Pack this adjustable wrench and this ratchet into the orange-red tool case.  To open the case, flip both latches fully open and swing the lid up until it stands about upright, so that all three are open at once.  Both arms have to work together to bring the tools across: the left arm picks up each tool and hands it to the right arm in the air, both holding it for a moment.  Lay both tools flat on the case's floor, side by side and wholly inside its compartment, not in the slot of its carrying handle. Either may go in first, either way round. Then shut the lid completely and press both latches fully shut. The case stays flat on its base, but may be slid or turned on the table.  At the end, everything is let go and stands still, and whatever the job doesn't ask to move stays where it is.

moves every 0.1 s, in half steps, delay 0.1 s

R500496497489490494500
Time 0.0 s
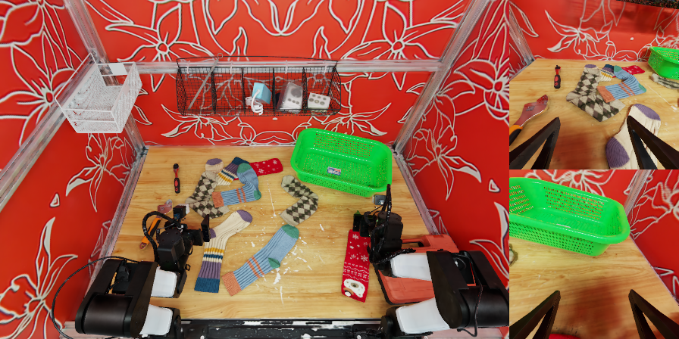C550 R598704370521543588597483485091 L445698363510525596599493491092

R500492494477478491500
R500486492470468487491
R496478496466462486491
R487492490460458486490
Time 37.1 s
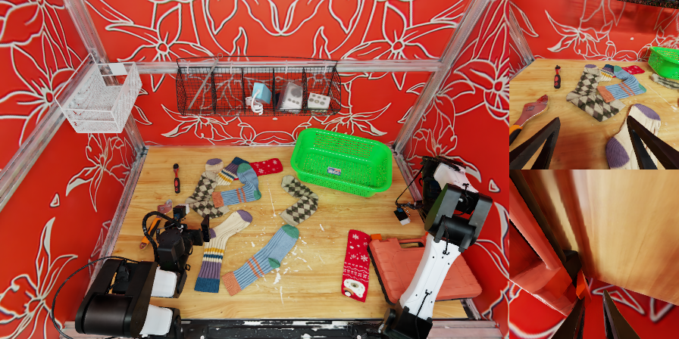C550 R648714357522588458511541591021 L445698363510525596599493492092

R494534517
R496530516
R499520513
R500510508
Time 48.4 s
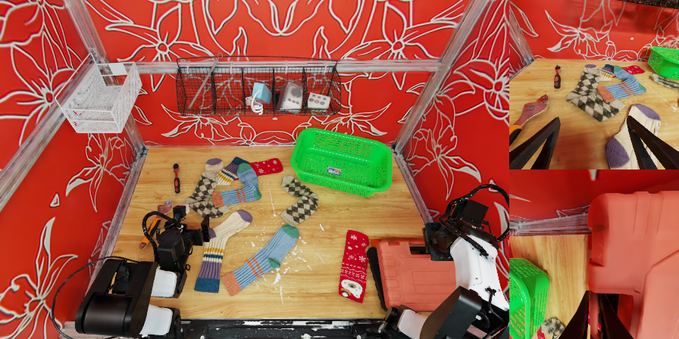C550 R629694338523588542501543410012 L445698363510525596599493492092

R511420500568492495500
R511418497568490495500
R510418493566490493500
R507418490565488492500
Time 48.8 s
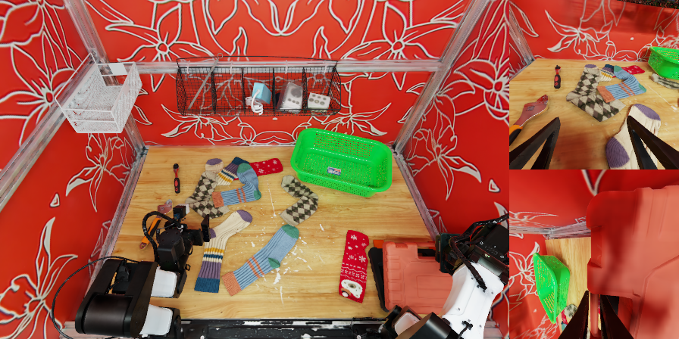C550 R630686332523575562497564424013 L445698363510525596599493492092

R503424489561486490500
R501428487557486489500
R500434486552486487500
R497440483550484487500
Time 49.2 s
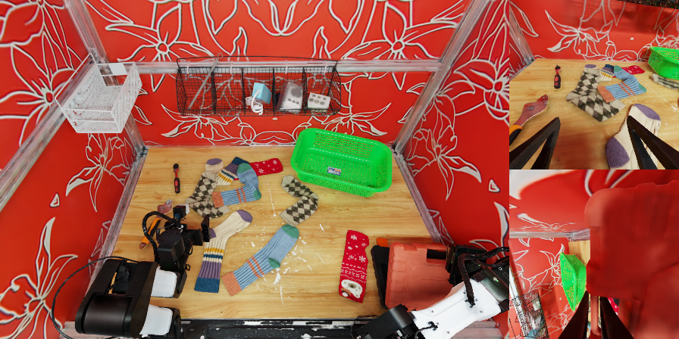C550 R632679326524558578494581442013 L445698363510525596599493492092

R496444482547484487500
R494448480545484486500
R493452482542486486500
R494454483541486485500
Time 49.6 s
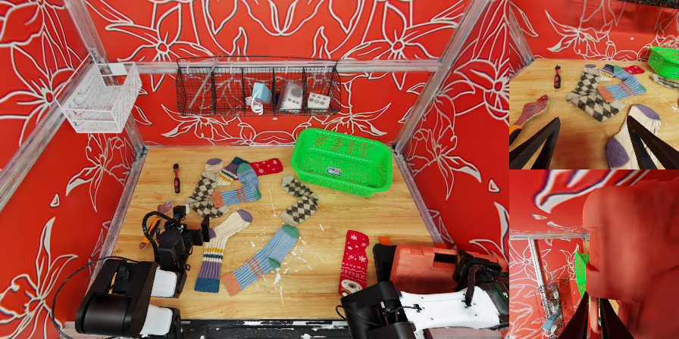C550 R632674320525543587493590457013 L445698363510525596599493492092

R494462494533486485500
R496464493527488485500
R497464492526490483500
R499462487524492485500
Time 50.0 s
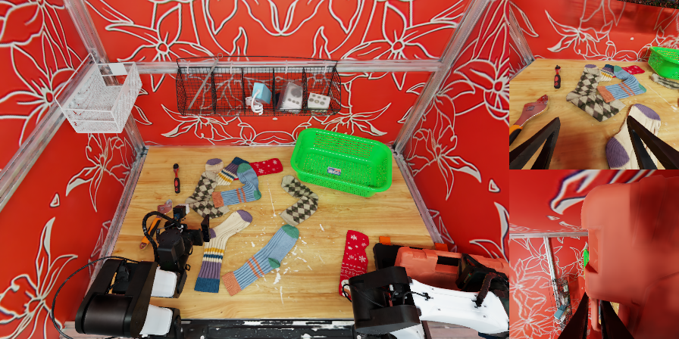C550 R632672317523532592494595468013 L445698363510525596599493492092

R499466493520492483500
R500468492518494485508
R501468490518496485500
R503470486520498486500
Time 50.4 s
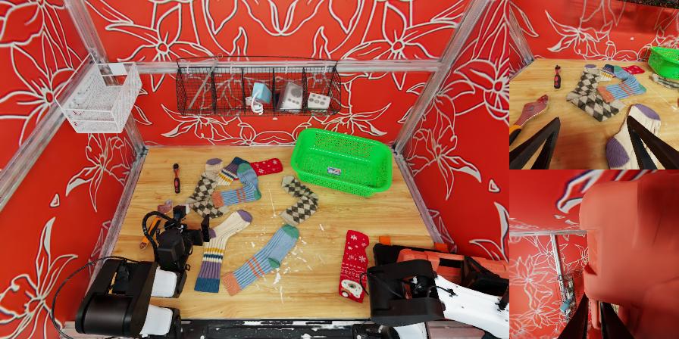C550 R632671315520526595494597475014 L445698363510525596599493492092

R501470487518500485500
R503472492514500483500
R504476496510502482500
R504476499509502483500
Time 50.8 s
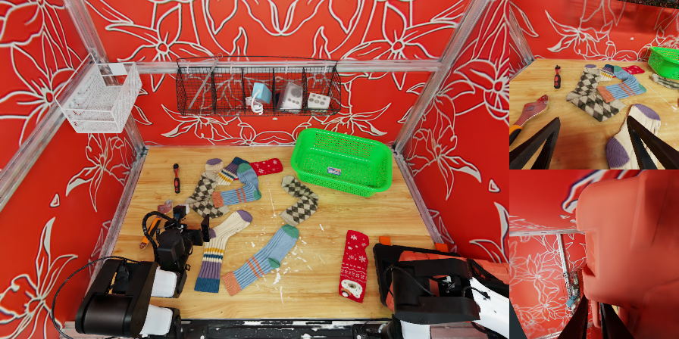C550 R632670313518521596493598480014 L445698363510525596599493492092

R506478500507502484500
R510478499507504484500
R513478499507504484500
R513480499507504484500
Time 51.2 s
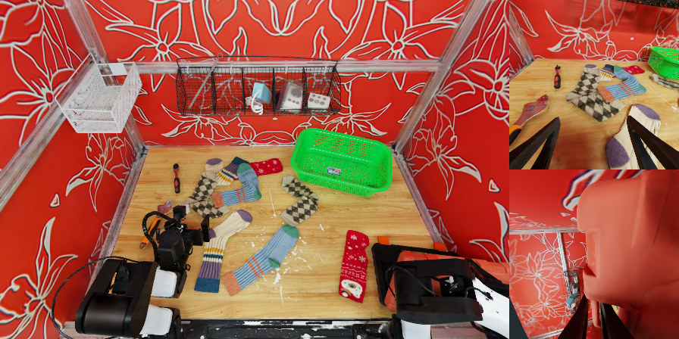C550 R631670313517520596494598480014 L445698363510525596599493492092

R513480499507504484500
R513480499507504487500
R510482499507504490500
R508484500506502492500
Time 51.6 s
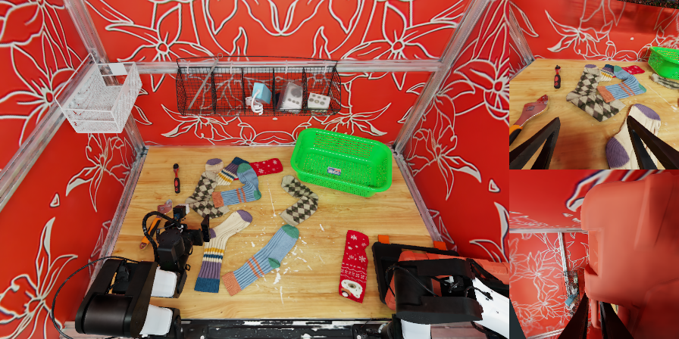C550 R631669313519519596497598482013 L445698363510525596599493492092

R506490500503502494500
R503494500
hold
hold
